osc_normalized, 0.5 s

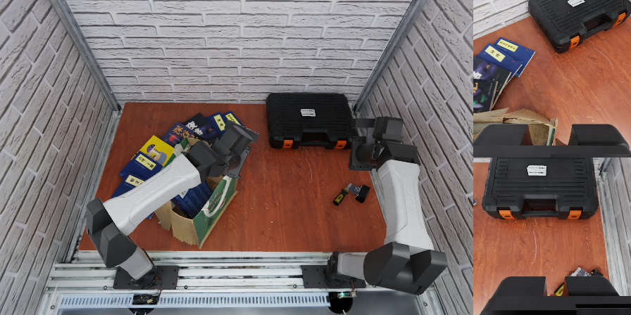R 300 -356 218, 58 -1 -82, -1 -100 0, 0. L 284 21 228, 58 -30 -76, -50 -86 -4, 10. Camera -118 25 928, 54 -1 -84, -1 -100 1

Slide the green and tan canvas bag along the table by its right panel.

[0.000, 0.000, 0.000, 0.000, 0.000, 0.000, 1.00, -0.074, -0.339, -0.007, 0.017, 0.007, -0.082, 1.00]
